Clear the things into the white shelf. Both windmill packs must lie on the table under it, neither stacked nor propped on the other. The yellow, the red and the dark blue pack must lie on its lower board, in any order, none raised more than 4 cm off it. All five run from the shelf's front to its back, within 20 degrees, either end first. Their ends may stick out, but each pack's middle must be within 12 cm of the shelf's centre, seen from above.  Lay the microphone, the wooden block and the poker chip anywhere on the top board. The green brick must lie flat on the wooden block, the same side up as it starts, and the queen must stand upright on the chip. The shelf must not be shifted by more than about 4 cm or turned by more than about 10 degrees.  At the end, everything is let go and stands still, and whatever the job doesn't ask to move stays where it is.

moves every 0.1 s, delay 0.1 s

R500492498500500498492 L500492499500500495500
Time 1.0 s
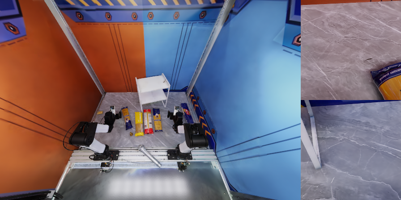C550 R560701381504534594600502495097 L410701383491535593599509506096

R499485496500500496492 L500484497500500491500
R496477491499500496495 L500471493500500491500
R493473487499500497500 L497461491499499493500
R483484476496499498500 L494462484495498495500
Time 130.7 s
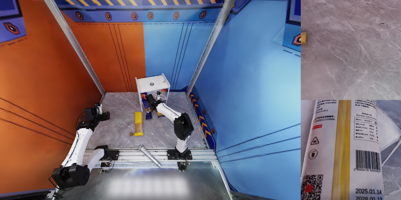C550 R519677394531559574594495465091 L400673356489567574599500514087

R493515504493496503500
R493514503493497502500
R493512500494497502500
R494512499494497501500
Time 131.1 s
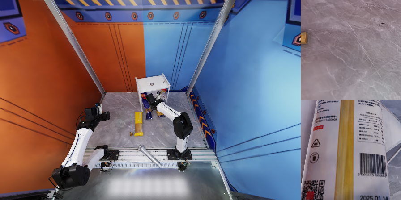C550 R519678395529561574594497465091 L400673356489567574599500514087

R494511499494497501500
R494511499494497501500
R494511499495497501500
R495510498495497501500
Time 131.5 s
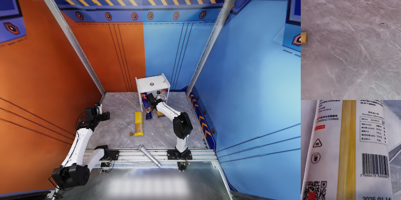C550 R518678395529562573594497466091 L400673356489567574599500514087

R497510497496498500500
R498508498497498500500
R500507498497499499500
R500507498
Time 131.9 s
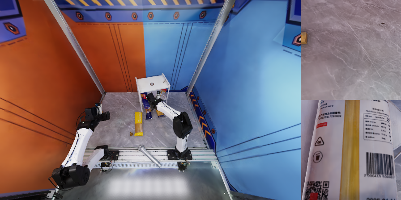C550 R518679396527564572594498467091 L400673356489567574599500514087

R500506498
R501505498
R501505497
R501505497
R501505498
R501505498
R501504498
R501504498
R501504498
R501504498
R501504498
R501504498
R501506498499500499492
R501508498499500499492
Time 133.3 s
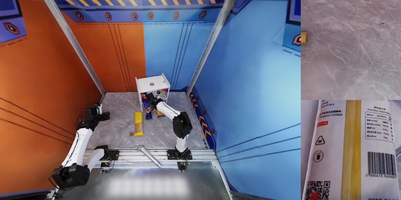C550 R517680396526564572594498467089 L400673356489567574599500514087

R502507498
R503507497
R503507496498500497500
R503507496498500497500
R503507496498500497500
R503507496498500498500
R503507496498500498500
R503506496
R503506496
R503506496
R503506497
R503506497
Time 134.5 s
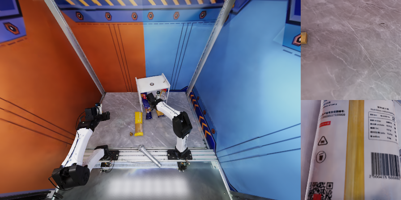C550 R517680396526564572594499467083 L400673356489567574599500514087

R503505497
R503505496
R503505496
R503506497
R502505497
R502505497
R503505497498500498460
R503505497499500498460
R502505497498500498460
R502507496497499499460
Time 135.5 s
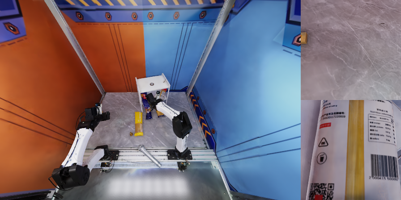C550 R517679396528562574594498467066 L400673356489567574599500514087

R501511496496499501460
R506512498496501501466
R507507500498501501474
R504496505502502502493
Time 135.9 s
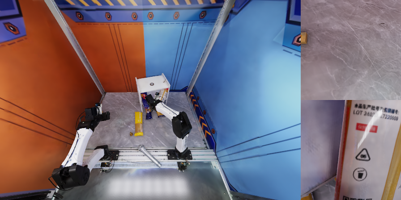C550 R517685393527568568595492470004 L400673356489567574599500514087

R497475509509501505500
R492465511512501505500
R492466510512501505500
R494468509511501504500
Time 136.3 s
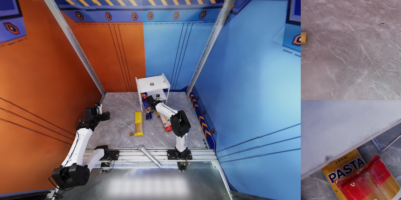C550 R519690393528570565595490470000 L400673356489567574599500514087

R498474507509501503500
R500485504505501501500
R500496501
R500503499
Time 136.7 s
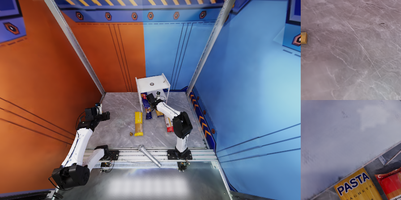C550 R518681395526565571595497468000 L400673356489567574599500514087

R500505499
R500505499
R500505499
R499505499
R499505499
R499505499
R500505499
R500505499
R500505499
R500499498501500499540
R499492497503500498540
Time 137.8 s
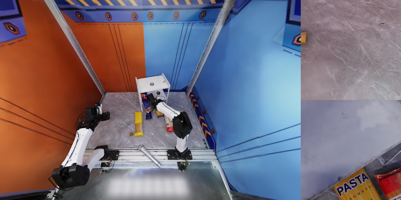C550 R518681395527565571595496468007 L400673356489567574599500514087

R498484493505500498540
R497478489507500498521
R496470482507500498513
R496463475508499499500
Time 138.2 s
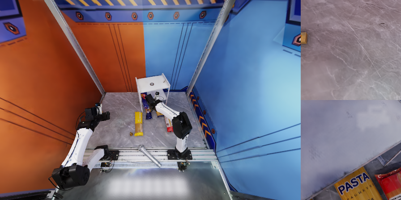C550 R516680394528562573595494469058 L400673356489567574599500514087

R495458466506499500500
R496456461504499501500
R503466461502500501500
R510474463501500501500
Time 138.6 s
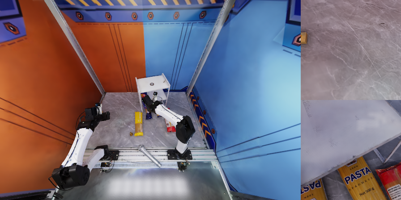C550 R511669384525558577596495473059 L400673356489567574599500514087

R523489465500499501500
R533504464498497500500
R541522457496493500500
R541530453496489502500
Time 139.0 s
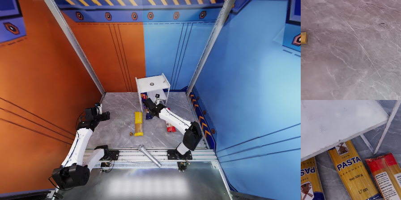C550 R517667373523559577597494475059 L400673356489567574599500514087

R542535451496486504500
R541536452496485505500
R539538454496483505500
R537541453495482505500
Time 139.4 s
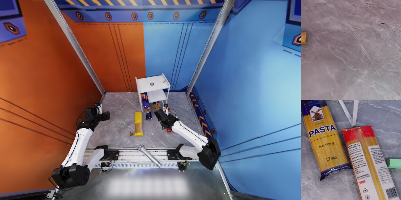C550 R534679355516564575599493485059 L400673356489567574599500514087

R534541454494481504500
R531540455494480503500
R522535461494481502500
R515533464494482500500
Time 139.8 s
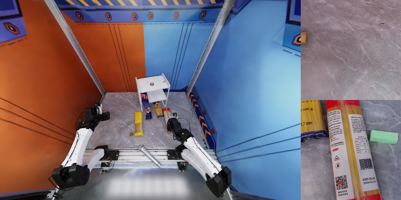C550 R549690341506566575600497495059 L400673356489567574599500514087

R503526473495483500500
R499523478496485500500
R494517486497488501500
R493512491498491501500
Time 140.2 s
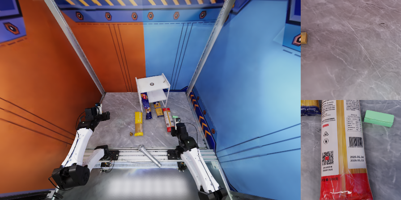C550 R554695334500568574600497503059 L400673356489567574599500514087

R492509495498492501500
R493507497499494502500
R494506498499495502500
R494506498500497502500
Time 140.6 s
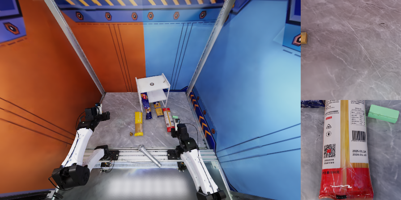C550 R554696332497569572600496508059 L400673356489567574599500514087

R496505499
R497502500
R498500501
R499498502
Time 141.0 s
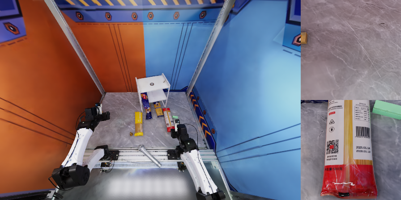C550 R553698331495570572599497510059 L400673356489567574599500514087

R499498502
R500498502
R500498502
hold
hold
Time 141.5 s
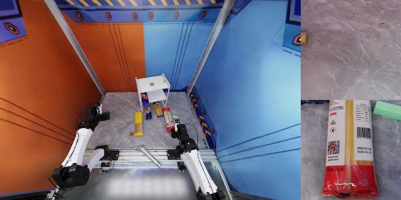C550 R553698332495569572599497510059 L400673356489567574599500514087

hold
hold
hold
R499508508502499500537
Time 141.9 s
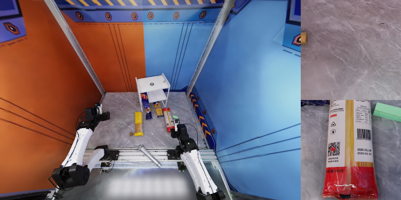C550 R553698332495569572599497510059 L400673356489567574599500514087

R497514516504499501537
R496524528506499501519
R494527538509499501500
R494524542511499501500
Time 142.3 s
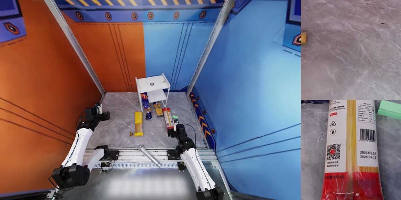C550 R552705336494569572599498510095 L400673356489567574599500514087

R493517544514498501500
R494507544516499502500
R494503543517499502500
R495500538516499502500
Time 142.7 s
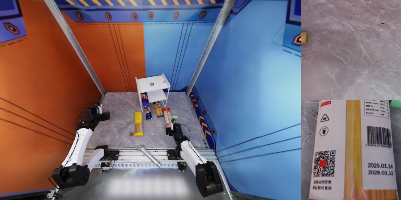C550 R551719343494569572599497511095 L400673356489567574599500514087

R496497533515499502500
R497493528514499502500
R499497519510500501500
R500499513507500500500
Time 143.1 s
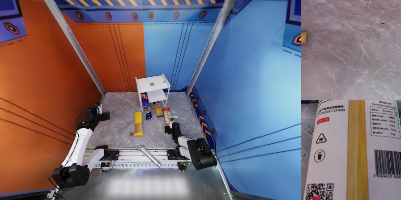C550 R549722351492563577599498511095 L400673356489567574599500514087

R501502509505500500500
R501503505
R502505502
R502505499
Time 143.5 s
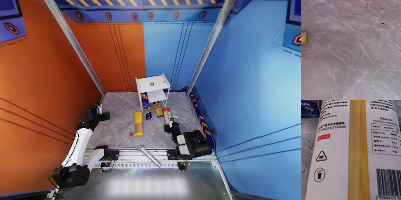C550 R549722354492559581599498512095 L400673356489567574599500514087

R502505498
R503505497
R503505497
R503505498
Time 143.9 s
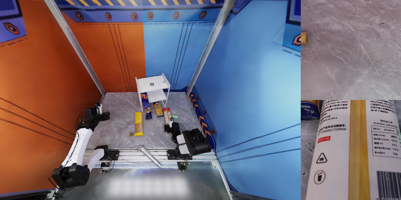C550 R549722354492558581599498512095 L400673356489567574599500514087

R503505498
R502505497
R502505497
R501505497
R501505497
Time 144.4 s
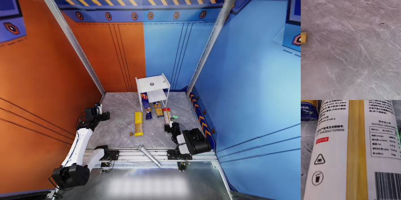C550 R549722354492557581599498511095 L400673356489567574599500514087

R501505497
R501505496
R501505496
R501505496497500499460
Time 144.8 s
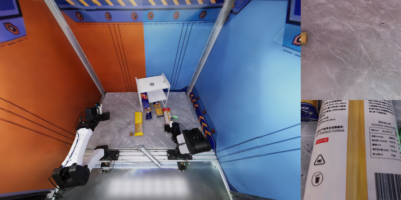C550 R549722355492557582599498511095 L400673356489567574599500514087

R501505496497500499460
R500505496497500499460
R500505496497500500460
R500504497497500500460
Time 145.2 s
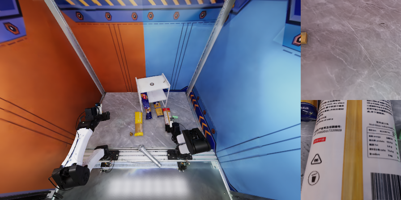C550 R549722355492557582599498512078 L400673356489567574599500514087

R501504497497500500460
R500504497
R500503498
R499490505503500500490
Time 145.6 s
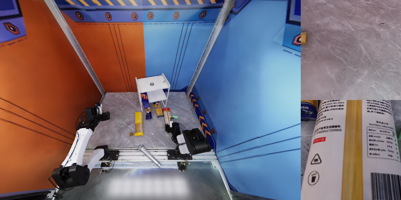C550 R549722355492557581599498512078 L400673356489567574599500514087

R498478512508500501490
R497465518513500502490
R496454524518500503490
R495453526519500503490
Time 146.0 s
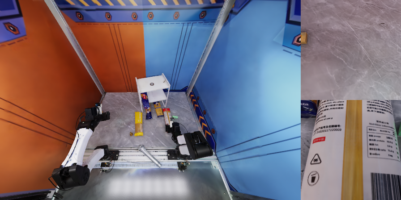C550 R549722353492559580599498512078 L400673356489567574599500514087

R495452527519500504490
R495448528520500504490
R495444528520500504490
R495439528521500504490
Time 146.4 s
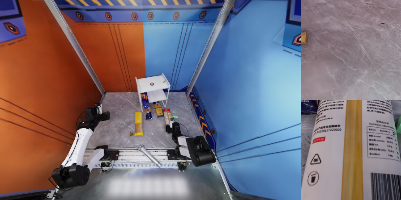C550 R550721352492561579599497512078 L400673356489567574599500514087

R495435530522500504490
R494427530523500504490
R494419530524500504490
R494413525524499504490
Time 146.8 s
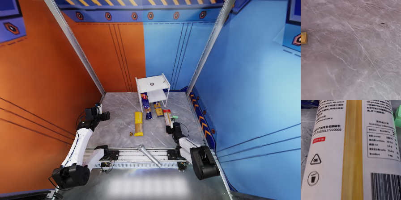C550 R550719349493564576599497512078 L400673356489567574599500514087

R495407522524499505490
R494398515523497505490
R493392508521496504490
R490387506520494504490
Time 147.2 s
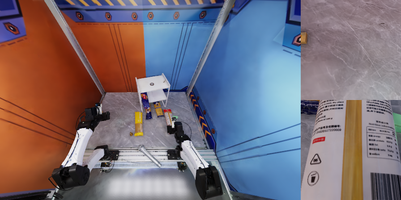C550 R551708345492566575599497513078 L400673356489567574599500514087

R487387505518492503490
R482396513517490503490
R478404520517490504490
R476419531518490504490
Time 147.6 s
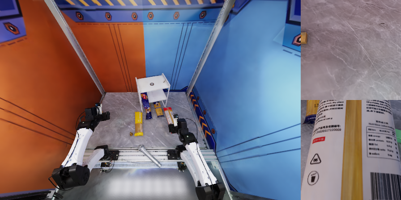C550 R550689339489569571598497518078 L400673356489567574599500514087

R476430538519492505490
R481436538523494506490
R485435537527496507490
R487432537530497508490
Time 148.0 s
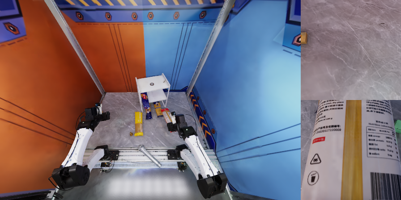C550 R546688339486578560597498525078 L400673356489567574599500514087

R487430539532498508490
R487429540532498508490
R487429540532498508490
R488432539531499508490
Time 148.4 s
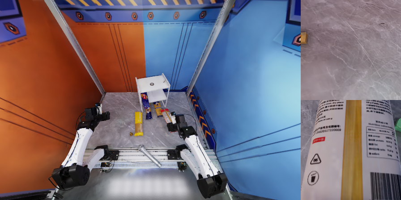C550 R546687339485578561597499525078 L400673356489567574599500514087

R489442535528499507490
R490455532524499506490
R492466528520499505490
R493472525517500504490
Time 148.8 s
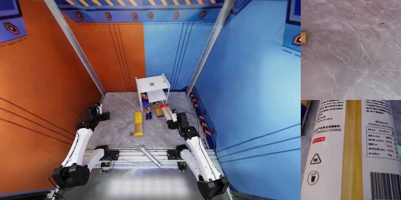C550 R545678342482570570597499526078 L400673356489567574599500514087

R494475523515500503490
R495477521514500503490
R497480518512501503490
R498483516510501502490
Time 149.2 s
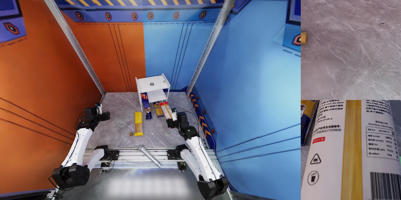C550 R543675345480565573596498527078 L400673356489567574599500514087

R499487513508501502490
R500490510506501501490
R500493507505501501490
R500496504
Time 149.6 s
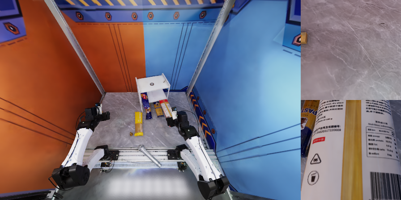C550 R543672348480560577596498527078 L400673356489567574599500514087

R500498502
hold
R501503499
R501503498
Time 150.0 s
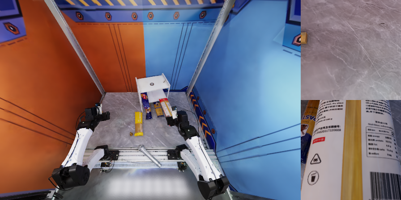C550 R542670349479558579596498527078 L400673356489567574599500514087

R501503498
R500503498
R501503498
R500503498
R500503499
R500501499
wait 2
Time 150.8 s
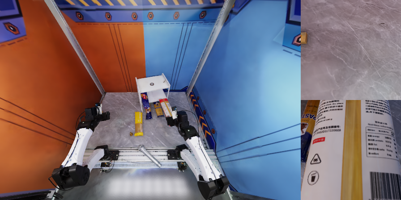C550 R542671349479558579596498527078 L400673356489567574599500514087

hold
R496492511501499500490
R491483522504498501490
R485473542506498502490
R479459559512497503490
R476457571515497504490
R476458574518497505490
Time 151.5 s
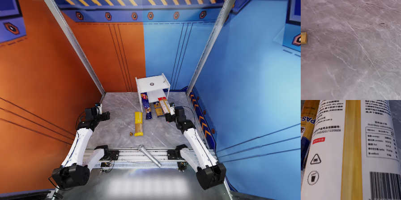C550 R540671359479561577596498527078 L400673356489567574599500514087

R479466574517498505490
R482473573516499504490
R486482567513501504490
R489486563512501503490
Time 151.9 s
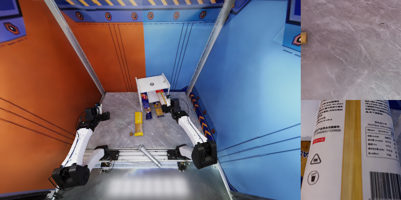C550 R534669380478555581596498528078 L400673356489567574599500514087

R492490555511502503490
R494492550510502503490
R496498540508502502490
R498504532505502502490
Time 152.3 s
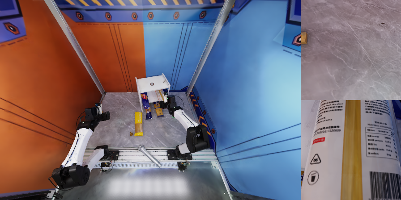C550 R531675394478553582596498527078 L400673356489567574599500514087

R499507523503502501490
R500508517501502501490
R500499513
R500493511503501501490
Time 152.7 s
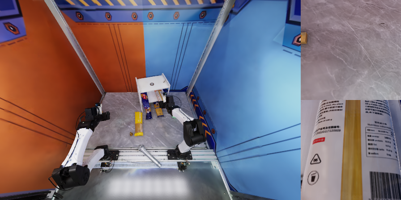C550 R531682398479555581596498526078 L400673356489567574599500514087

R501493509
R500493509
R500493509
R501493509
R501493508
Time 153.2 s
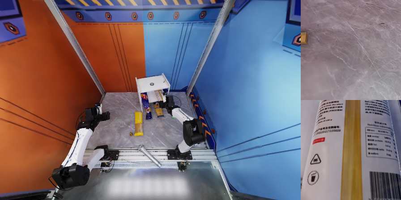C550 R531682399479555581596498526078 L400673356489567574599500514087

R501493506
R500494504
R499494502
R499496501
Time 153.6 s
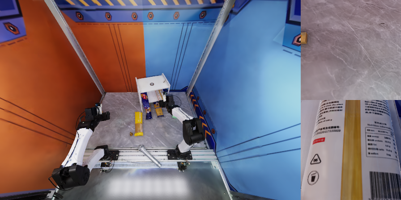C550 R531681400480554582597498525078 L400673356489567574599500514087

R499497501
R499498500
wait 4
R500499500500500500514
R500499500500500500510
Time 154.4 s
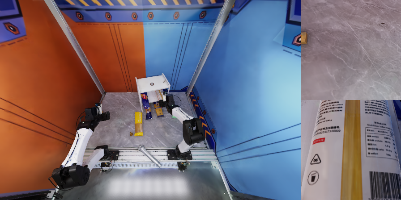C550 R531680401480553582597498525078 L400673356489567574599500514087

R500500500500500500509
R501514492495500499500
R504536484487500497500
R505543482484501496500
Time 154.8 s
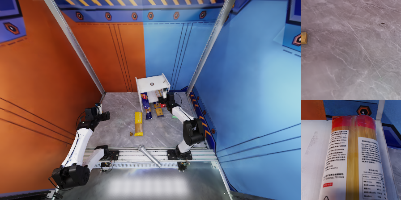C550 R530669406478540589597498525088 L400673356489567574599500514087

R506534476485501496500
R508522471486500497500
R510500461489500498500
R512481454491500498500
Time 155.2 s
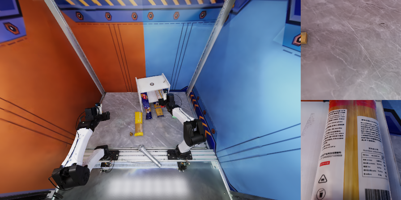C550 R531673401479546586597498525088 L400673356489567574599500514087

R510479450492499498500
R507488450490498498500
R497508449487495497500
R488523448485492496500
